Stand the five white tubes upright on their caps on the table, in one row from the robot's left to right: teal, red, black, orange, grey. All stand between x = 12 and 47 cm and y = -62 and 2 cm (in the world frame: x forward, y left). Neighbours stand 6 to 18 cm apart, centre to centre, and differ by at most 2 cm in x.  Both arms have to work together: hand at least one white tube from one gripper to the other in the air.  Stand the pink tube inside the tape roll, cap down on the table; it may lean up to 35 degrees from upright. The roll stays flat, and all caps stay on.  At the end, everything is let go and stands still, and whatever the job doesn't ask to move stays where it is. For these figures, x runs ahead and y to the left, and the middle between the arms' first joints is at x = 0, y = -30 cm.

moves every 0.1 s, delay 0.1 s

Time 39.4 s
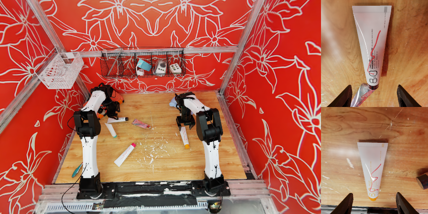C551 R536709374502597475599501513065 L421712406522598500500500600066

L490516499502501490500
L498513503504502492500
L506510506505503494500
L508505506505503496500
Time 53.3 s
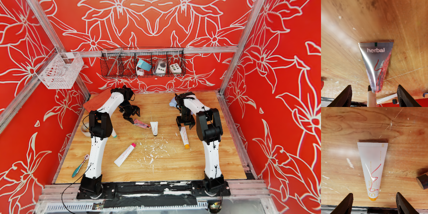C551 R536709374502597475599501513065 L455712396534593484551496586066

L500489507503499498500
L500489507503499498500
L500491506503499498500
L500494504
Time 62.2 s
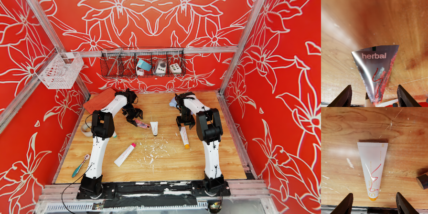C551 R536709374502597475599501513065 L459720395535592483551497586066

L507517496
L508515497
L508516497
L507514497
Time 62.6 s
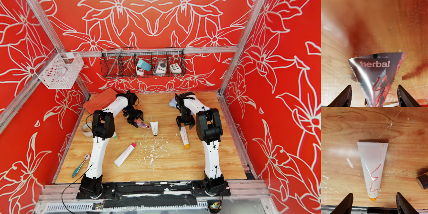C551 R536709374502597475599501513065 L460723395535592483550497586066

L506511497499499501491
L505510496499499501491
L504509496498500501495
L504509496
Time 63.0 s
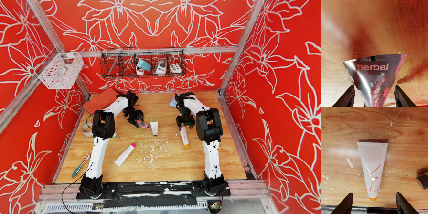C551 R536709374502597475599501513065 L460724395535592483550497586058

L504508496
L504506497
L504506497499500500460
L503506497499500500460
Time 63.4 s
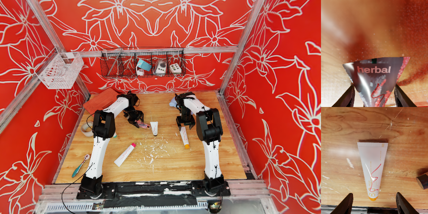C551 R536709374502597475599501513065 L461725394535592483550498587050

L502505499500500500460
L502505499500500500463
L502505499500500500463
L502505499500500500463
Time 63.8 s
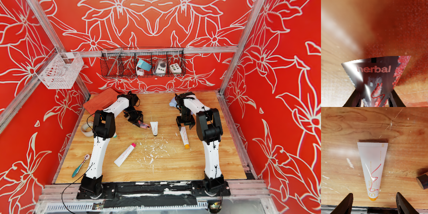C551 R536709374502597475599501513065 L461725394534592482550498587038

L502505499
L502505499
L502505499
L502505499
L502505499
L502505499
L502505499
L502505499
L500499500503501502490
L498492500506501503490
L489477503512501506490
L480461505518502509490
L467447507523502513490
L459435512527502514490
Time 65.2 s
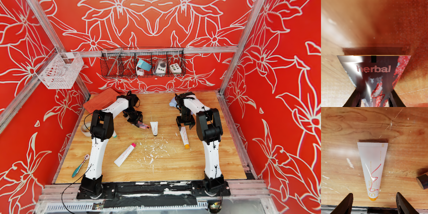C551 R536709374502597475599501513065 L459723392529595488551496586038

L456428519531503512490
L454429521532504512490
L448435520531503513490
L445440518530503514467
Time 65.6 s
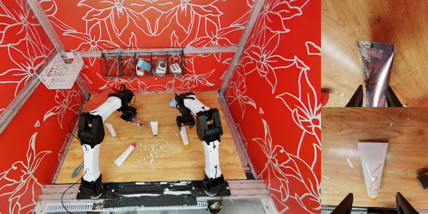C551 R536709374502597475599501513065 L449707393517598510555482582017

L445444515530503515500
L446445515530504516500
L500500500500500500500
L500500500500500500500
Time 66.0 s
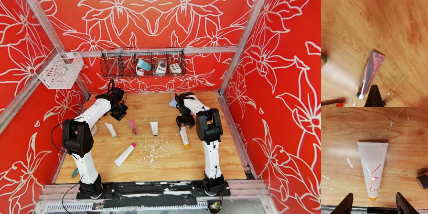C551 R536709374502597475599501513065 L435696394505595529560474576000

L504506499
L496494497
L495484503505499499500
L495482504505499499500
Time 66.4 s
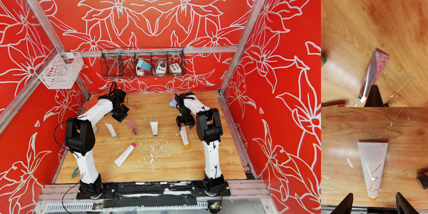C551 R536709374502597475599501513065 L437701393505597524561478577000

L495483504505499499500
L497484504504501498500
L501486504503504498500
L506490503499509496500
L509494503495514495500
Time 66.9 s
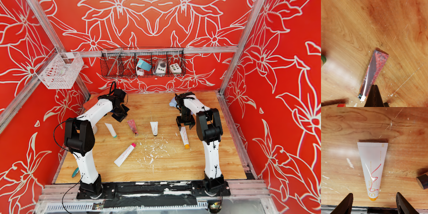C551 R536709374502597475599501513065 L437701393506597524561478576000

L512498504492518495500
L511508501488521495500
L509514496486522495500
L508513493485523494500
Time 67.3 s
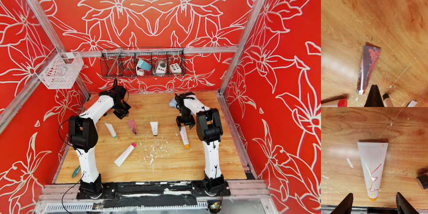C551 R536709374502597475599501513065 L441699395514597517572478566000

L508511492486523494522
L509509493487523494522
L506507491490518495515
L504507491491514496523
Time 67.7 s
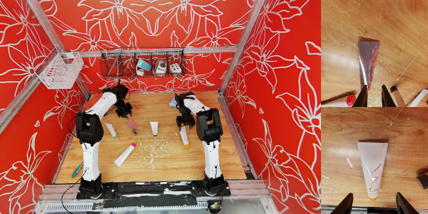C551 R536709374502597475599501513065 L444703395520598503583481552022

L503507491492512496523
L503507495493511496511
L503509496493509496522
L502510495494508497522
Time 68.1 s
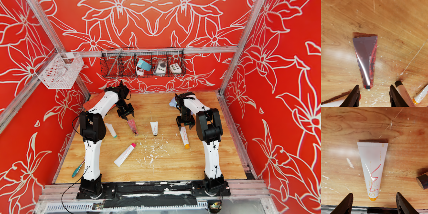C551 R536709374502597475599501513065 L446704394523597495588482544049

L501508495495506498512
L500505496496504498500
L500502498497502498500
L500502499498501498500
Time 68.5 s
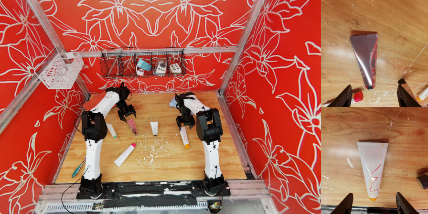C551 R536709374502597475599501513065 L446706393523597490590482540066

L499502499
L499503499
L499503499
L498502500
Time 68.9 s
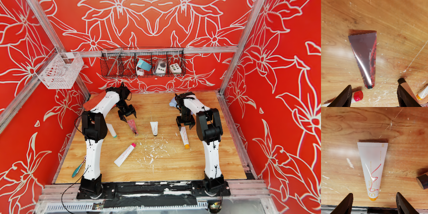C551 R536709374502597475599501513065 L447707392524596489590482539066

hold
hold
hold
hold
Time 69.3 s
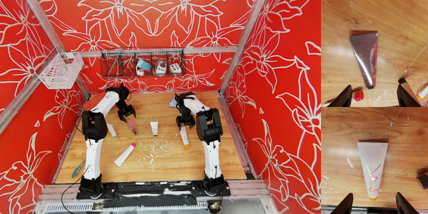C551 R536709374502597475599501513065 L446707393525596488590482540066

hold
L501503499497500501500
L500506497495500502500
L501517492489500504500
L502528485483499506500
L503533482483499507500
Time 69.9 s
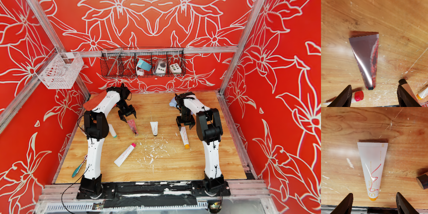C551 R536709374502597475599501513065 L446710393523596482590486541066

L503531480486499506500
L504524480489499506500
L504515485493499505500
L504516487494499504500
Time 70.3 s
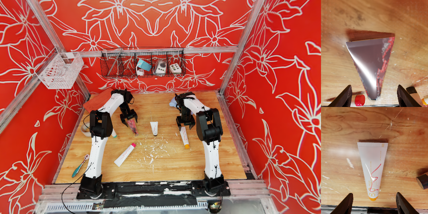C551 R536709374502597475599501513065 L447718389521594472590493543066

L502518487495500504500
L502518488495500504500
L503517491497500503500
L504515494498500503500
